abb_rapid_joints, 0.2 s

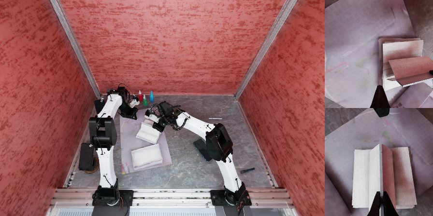R joints 42 127 106 -36 -17 -19, 382 103 91, 19 55 -81, 92 -39 -4, 3. L joints -1 127 113 -73 23 18, 440 228 100, 4 -39 -92, -36 -86 35, 0. Camera -118 62 891, 63 -1 -77, 0 -100 1
T_ROB_R: MoveAbsJ [42.4,127.3,106.2,-35.9,-16.9,-19.2], vmax, fine, tool0;
T_ROB_R: g_MoveTo 2.5;
T_ROB_L: MoveAbsJ [-1.2,126.6,113.3,-73.4,22.8,18.4], vmax, fine, tool0;
T_ROB_L: g_MoveTo 0.0;

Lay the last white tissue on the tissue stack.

T_ROB_R: MoveAbsJ [42.6,129.1,104.4,-30.9,-16.6,-19.1], vmax, fine, tool0;
T_ROB_R: g_MoveTo 0.0;
